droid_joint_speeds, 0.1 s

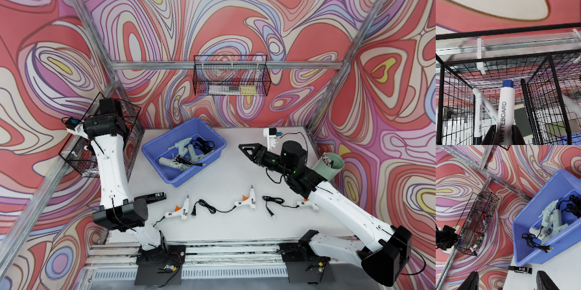R joints 34 67 58 -1 -19 55, 301 -42 344, 61 78 -15, 34 -43 -84, 51. L joints 15 97 126 -90 -44 -53, 287 501 380, 15 76 -63, 99 -17 2, 15. Camera -120 65 886, 63 -1 -77, -2 -100 0

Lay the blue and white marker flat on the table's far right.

[0.00, 0.00, 0.00, 0.00, 0.00, 0.00, 0.44, 0.00, 0.00, -0.01, 0.03, -0.04, 0.02, 1.00]
